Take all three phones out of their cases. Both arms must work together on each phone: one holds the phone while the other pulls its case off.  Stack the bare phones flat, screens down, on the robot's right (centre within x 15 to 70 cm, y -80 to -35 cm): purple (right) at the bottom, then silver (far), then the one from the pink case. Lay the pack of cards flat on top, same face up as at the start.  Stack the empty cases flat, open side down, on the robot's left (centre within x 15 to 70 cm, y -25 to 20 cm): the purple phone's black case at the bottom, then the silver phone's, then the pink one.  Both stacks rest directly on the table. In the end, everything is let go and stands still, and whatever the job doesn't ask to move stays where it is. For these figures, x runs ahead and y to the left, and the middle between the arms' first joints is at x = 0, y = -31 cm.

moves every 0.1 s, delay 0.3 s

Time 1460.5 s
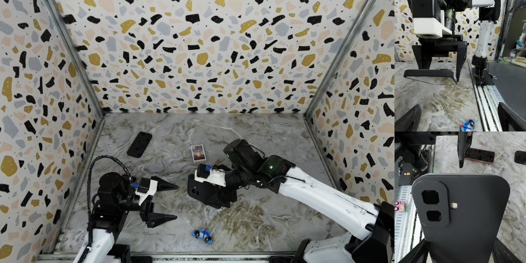C549 R507664329430572502504501600074 L486657317600501500500498400089

R497523529497495489490
R499528529496496487490
R502530531496498485490
R504529531497499485490
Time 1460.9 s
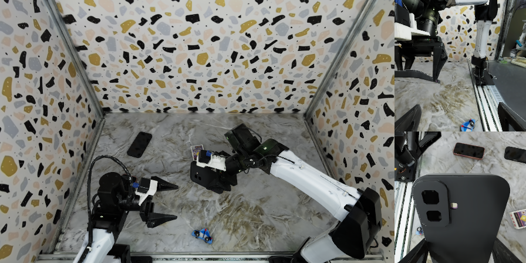C549 R508665342433574501502500600074 L486657317600501500500498400089

R505532534497500483490
R507535534497500482490
R507533532497501483490
R509536532496501481490
